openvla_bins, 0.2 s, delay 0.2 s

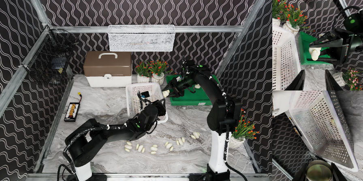R 172 15 889, -73 43 54, 62 74 25, 42. L 133 59 833, 49 -55 67, 69 -23 -69, 37. Camera 884, 0 -63 -78

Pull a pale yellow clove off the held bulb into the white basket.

128 128 127 128 128 128 89 128 128 128 128 128 129 97
